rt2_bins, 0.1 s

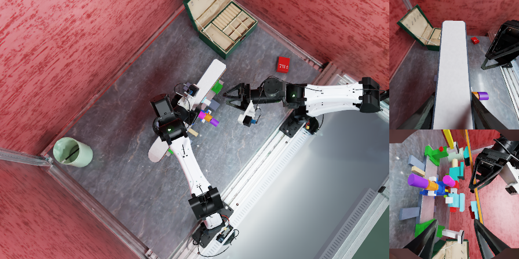R 273 -98 218, 74 61 -28, 31 7 95, 63. L 363 0 247, 6 -81 -59, -100 -8 1, 53. Camera 149 255 1323, 13 -16 -98, -77 -64 0

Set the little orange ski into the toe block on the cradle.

0 128 128 128 128 128 128 75 128 128 125 128 128 128 220
